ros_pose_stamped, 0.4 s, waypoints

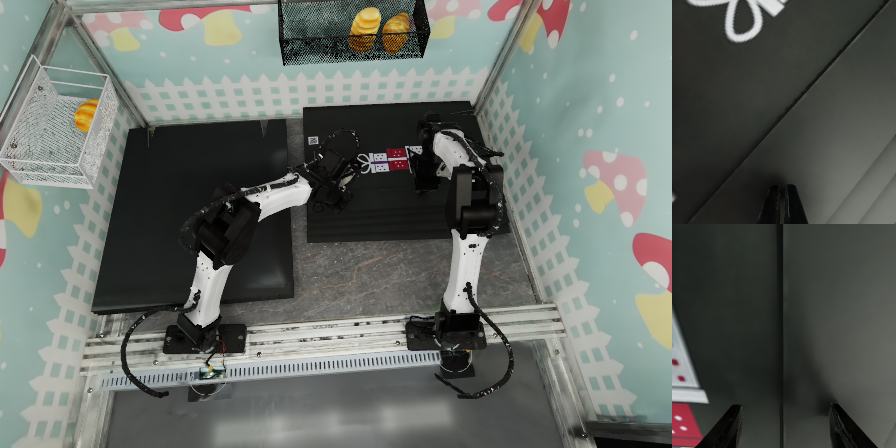R 445 -284 34, 5 1 -100, -100 -7 -5, 55. L 394 -47 41, 35 -37 -86, -71 -70 0, 0. Camera -166 -7 965, 46 -2 -89, -2 -100 1
right_pose: {position: {x: 0.4448, y: -0.2839, z: 0.0340}, orientation: {x: -0.733, y: 0.680, z: -0.014, w: 0.023}}
right_gripper: {position: 0.0547}
left_pose: {position: {x: 0.3942, y: -0.0467, z: 0.0412}, orientation: {x: 0.890, y: -0.372, z: 0.243, w: 0.104}}
left_gripper: {position: 0.0000}

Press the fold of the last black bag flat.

right_pose: {position: {x: 0.4419, y: -0.2837, z: 0.0263}, orientation: {x: -0.732, y: 0.680, z: -0.012, w: 0.022}}
right_gripper: {position: 0.0556}
left_pose: {position: {x: 0.3880, y: -0.0419, z: 0.0230}, orientation: {x: 0.894, y: -0.373, z: 0.229, w: 0.101}}
left_gripper: {position: 0.0004}
